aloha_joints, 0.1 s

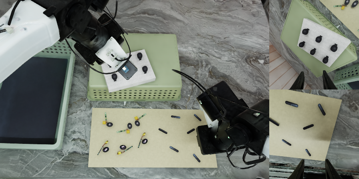R joints 30 64 39 -59 4 23, 158 -225 76, 12 0 -99, 13 -99 1, 38. L joints -34 109 103 -60 10 104, 358 23 196, 24 -38 -90, -57 69 -44, 32. Camera 4 9 712, 43 -6 -90, -3 -100 6
[-0.601, 1.895, 1.804, -1.044, 0.182, 1.821, 0.35, 0.522, 1.120, 0.684, -1.031, 0.072, 0.393, 0.41]

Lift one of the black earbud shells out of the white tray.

[-0.676, 2.053, 2.064, -1.308, 0.094, 1.956, 0.35, 0.575, 1.186, 0.709, -1.130, -0.009, 0.441, 0.40]
